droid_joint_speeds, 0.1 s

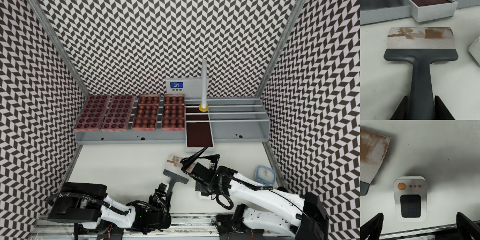R joints 57 60 42 -62 17 63, 140 -183 100, 30 -5 -95, -15 -99 0, 92. L joints -92 95 23 21 -54 -48, 127 18 38, 79 -38 -48, -42 -91 3, 34. Camera -112 -53 879, 64 1 -77, -1 -100 -1

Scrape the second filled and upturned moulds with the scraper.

[0.00, 0.00, 0.00, 0.00, 0.00, 0.00, 0.00, 0.00, 0.21, -0.02, 0.24, -0.01, 0.02, 1.00]
